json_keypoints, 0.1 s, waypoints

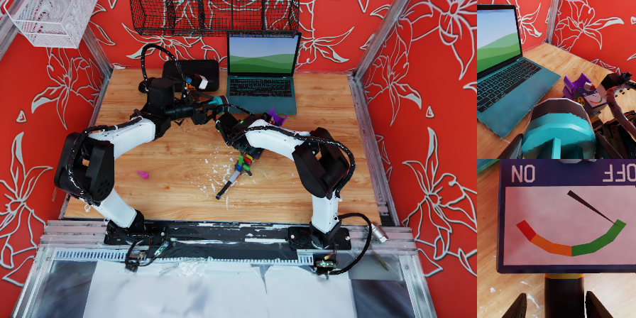R 318 -91 62, 42 -27 -86, -57 -82 -2, 51. L 393 53 200, 42 -87 -27, -86 -47 20, 62. Camera -154 -33 869, 46 0 -89, 2 -100 1
{"right": {"points": [267.1, -57.8, 165.7, 337.8, -61.7, 62.6, 297.8, -119.8, 61.5]}, "left": {"points": [343.0, 157.3, 231.6, 358.0, 33.7, 207.7, 428.1, 72.2, 191.7]}}

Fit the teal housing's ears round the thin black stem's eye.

{"right": {"points": [270.0, -63.4, 154.9, 339.3, -68.8, 51.1, 300.2, -126.2, 51.2]}, "left": {"points": [342.4, 157.4, 230.5, 363.5, 36.7, 206.2, 423.0, 70.0, 192.1]}}
